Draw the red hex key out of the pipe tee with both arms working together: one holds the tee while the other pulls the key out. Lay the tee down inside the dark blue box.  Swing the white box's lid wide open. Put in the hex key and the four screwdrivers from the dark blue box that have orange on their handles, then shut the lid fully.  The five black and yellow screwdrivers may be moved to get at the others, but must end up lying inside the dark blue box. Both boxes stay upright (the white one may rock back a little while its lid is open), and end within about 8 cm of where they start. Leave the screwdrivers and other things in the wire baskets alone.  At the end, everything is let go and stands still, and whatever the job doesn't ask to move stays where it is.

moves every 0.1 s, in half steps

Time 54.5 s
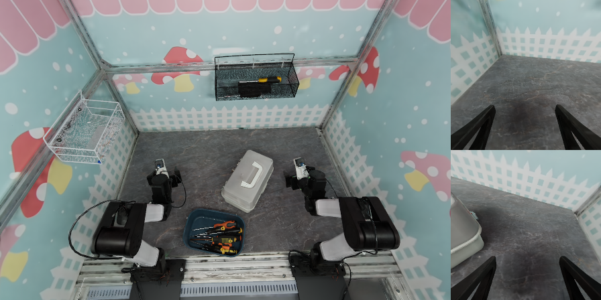C552 R586703381488542590596482521094 L431698378475535590597503526095

R489486497497504508460 L521496505494506500500
R478474493493506517460 L540494512487512501500
R451438485488514538470 L586482527474526501500
R433404479483522556490 L624466539466536501500
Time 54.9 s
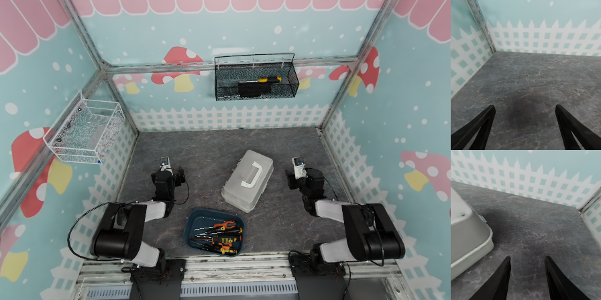C552 R583701379486544589597488521051 L435700379479541589598505521095

R421388474476530572495 L649466544453544502500
R422398467466534579500 L655488533443548503500
R427432458455538581500 L655520523433548506500
R430452452449538581500 L652550514424550509500
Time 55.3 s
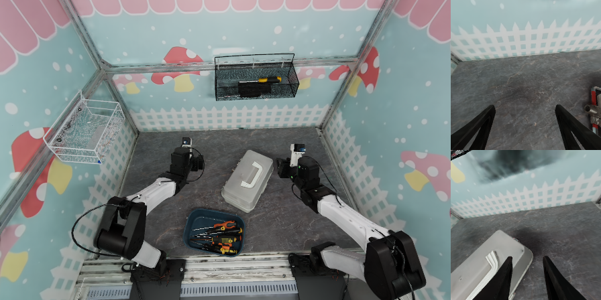C552 R564677377477543587595529510046 L465688392504557582600505492095

R432468451449540581500 L650566508424550511500
R433470452453542582500 L646564504429550510500
R433478455456542583500 L635556497434548508500
R431484459459542583500 L626552494439546507500
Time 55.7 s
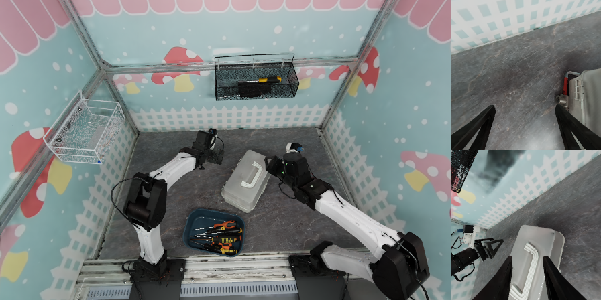C552 R549671369470550581576564488046 L489694399519579558594502466095

R430494464461542583500 L605552479450536507500
R425502468463542582500 L591554467460528506500
R433502474466540576500 L572554449470518505500
R440494481471538569500 L562544450480512505500
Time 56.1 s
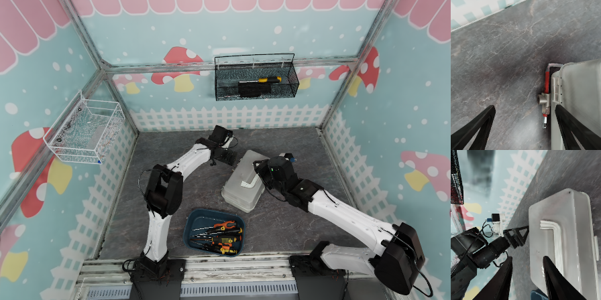C552 R535673363463553576546582465046 L504701396524588541588497453095

R459488491479534554500 L553530455489504502500
R472484496486526542500 L552516465
R489484502493520528500 L546514470
R497482505498514518500 L543516473
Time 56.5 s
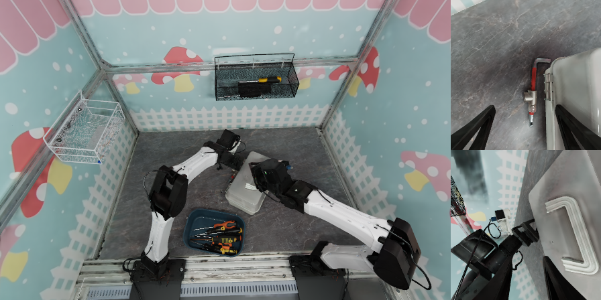C552 R530673361462553576526585454046 L512702391525589538587496452095

R498484507501510510500 L528516480
R500484506503506506500 L515516489
R500484506503504503500 L504516496
R500484506 L501516499
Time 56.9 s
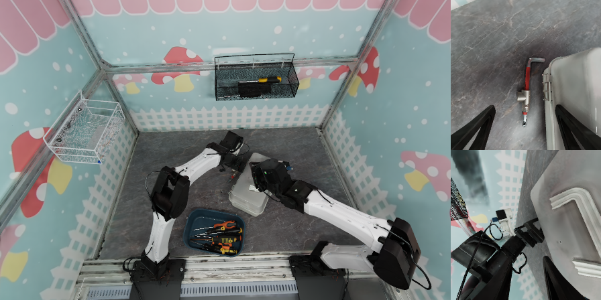C552 R530672361462552577522585453046 L514703389525589538588495452095

R500486506 L501516499
R500492503 L503514497
L503508497
L504502499
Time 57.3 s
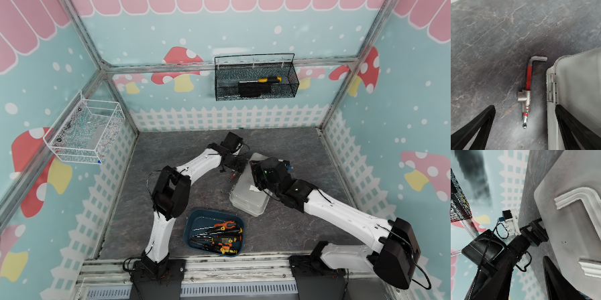C552 R530671362462551578521586454046 L514704389524590537588496453095

L504498499
L504498499
hold
hold
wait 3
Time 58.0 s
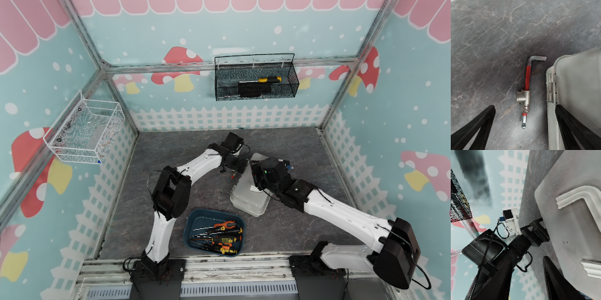C552 R530671362462551578521586454046 L515705389524590537588496453095

L499514499500504500460
L497530497500508500460
L496558498501508499471
L495582497500506500492
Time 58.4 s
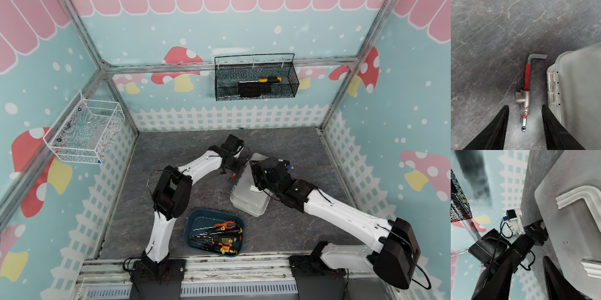C552 R530671362462551578521586454046 L515707388524590537587496452052

L496582501500504500495
L500568506
L501542510504504496500
L501526510506504495500
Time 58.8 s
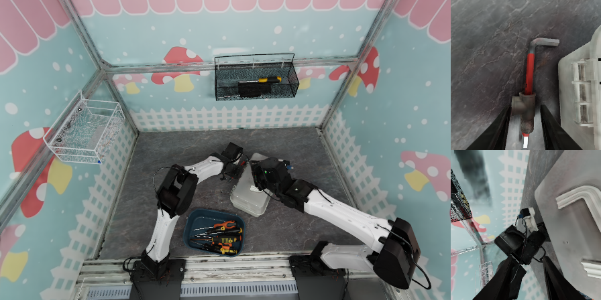C552 R530671362463551578521586454046 L514720387524591535587496451048

L500514508506502495500
L497510505
L494508503
L494506503
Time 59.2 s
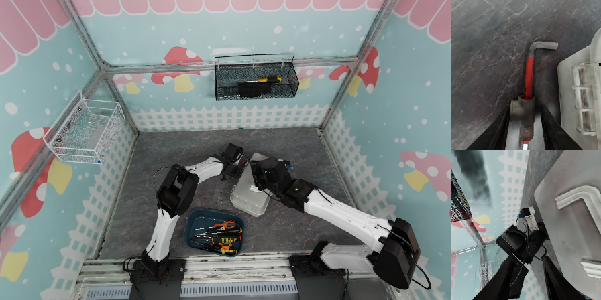C552 R530671362463551578521586454046 L515721388525590537587496450048

L492508500
L492506500
L494502500
L499498501
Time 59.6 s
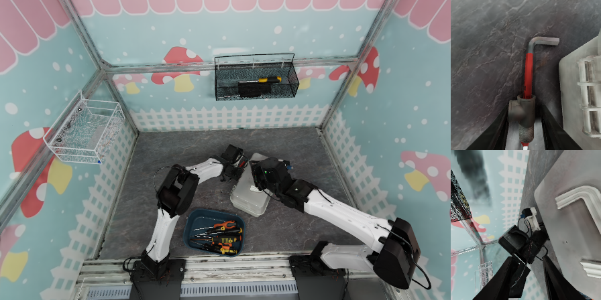C552 R530671362463551577521586454046 L515723387526590536586495450048

L498496504
L497496503
L497496503
L497498503
L497498503
L499496501
L499498501
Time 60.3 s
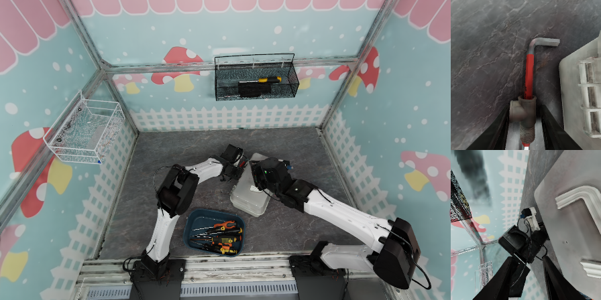C552 R530671362463551577521586454046 L515722388526590536586495450048

hold
hold
L500498500501500501460
L500498500500500500460
L500498500500500500465
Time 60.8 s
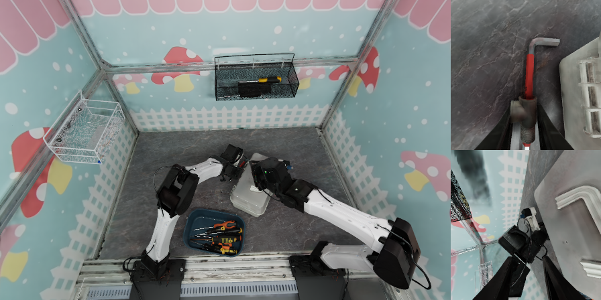C552 R530671362463551577521586454046 L515722388526590536586495450036

L500498500500500500465
L500496500500500500465
L500478500504500499490
L499458501507500496490
L497422500515500492490
L496384501522500488490
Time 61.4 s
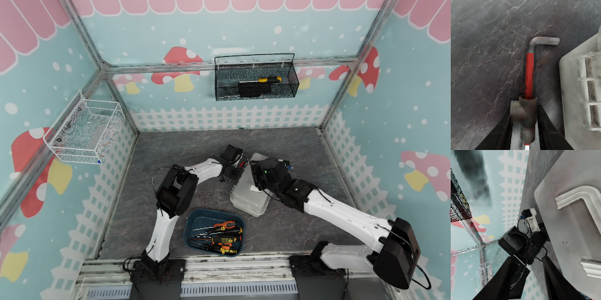C552 R530671362463551577521586454046 L514721386526590536586496449036

L499348499524504484490
L507322502525508480490
L511310485518516478490
L513308464510522481490
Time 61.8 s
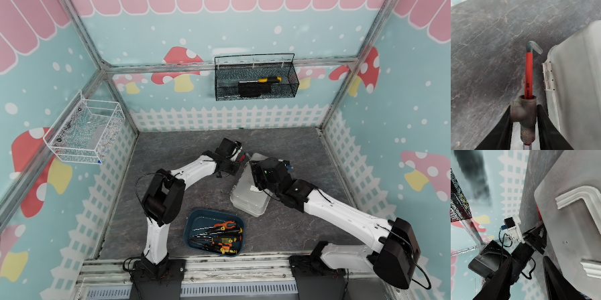C552 R530671362463551577521586454046 L513702384532586540584494446036

L517302450501530483490
L516298440497534481490
L514314423491540481490
L510336403487544482490
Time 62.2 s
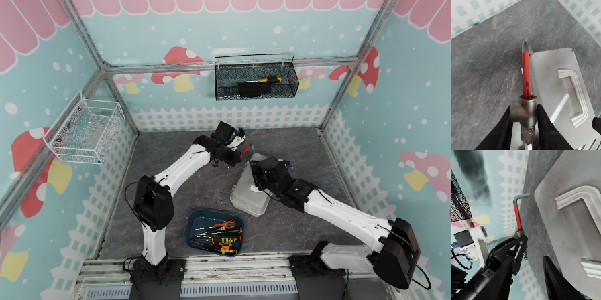C552 R530671362463551577521586454046 L515677377543585532575487435036

R502500487 L506394387482548483490
R507500475 L505438380480550483490
R517502453 L505488377478552482490
R530504435 L509518382480552480490
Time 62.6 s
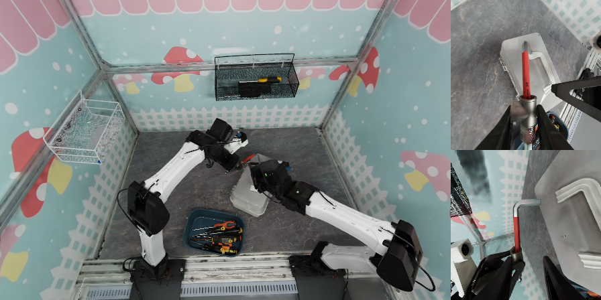C552 R529670357460550577522587455046 L515672362551586511558475423036

R536510441500506500500 L512518406485544481490
R534516457497508497500 L516500431494536478490
R528522480497510497500 L522472462503524476490
R523526490495510497500 L521458476507516478490
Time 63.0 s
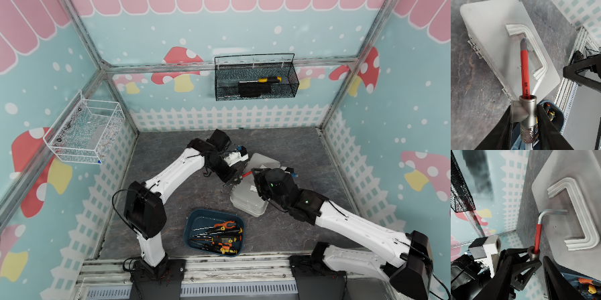C552 R531669351459549577522587456046 L514680352553585496547467418036

R520524495496510498500 L521454487510510481490
R517518495496508498500 L519454488508508482490
R516516497499506499500 L518458490507508483490
R516516497499506499500 L515460489507506483490
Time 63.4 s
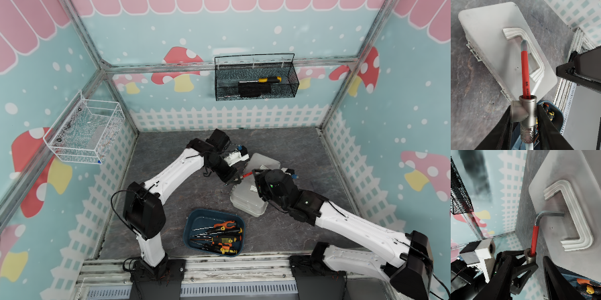C552 R532670351461550577522586455046 L515678352555583496545466417036

R513512496 L513464491506506486490
R507504499 L510474493505504490490
L507486499503502495490
L506498500
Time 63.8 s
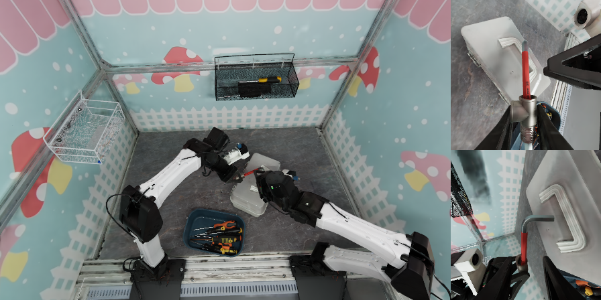C552 R533671350462550578521586454046 L516674351559580497542466416036

L504502502
L503504500
L503504500
hold
